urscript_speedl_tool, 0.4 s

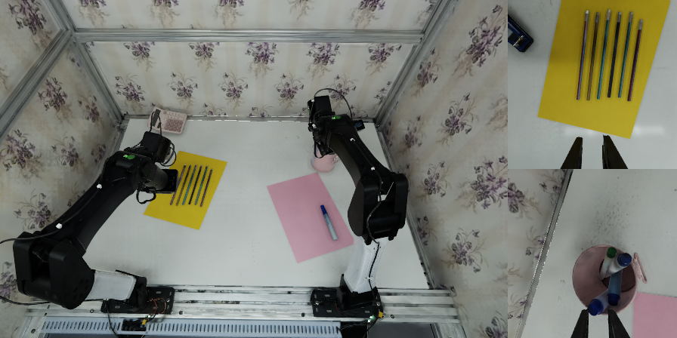R 257 698 595, 35 79 51, 30 41 -86, 16. L -261 714 426, 1 93 36, 100 0 -2, 15. Camera 868, 0 82 57, 100 -1 0

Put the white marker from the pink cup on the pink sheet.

speedl(in_tool([-0.006, 0.000, 0.004, -0.13, 0.10, 0.35]), a=5) # right
rq_move(209) # right
speedl(in_tool([0.000, 0.000, 0.000, 0.00, 0.00, 0.00]), a=5) # left
rq_move(209) # left
